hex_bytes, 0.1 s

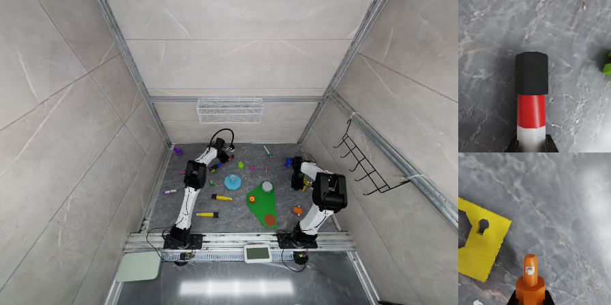R 451 863 422, 24 97 -8, -36 1 -93, 20. L -17 878 669, 38 87 29, 61 0 -79, 20. Camera 910, 0 76 65, 100 0 0

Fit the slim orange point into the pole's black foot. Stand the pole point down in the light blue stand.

7B38257A385281B72CFFF81885479E81288E8A2FFF
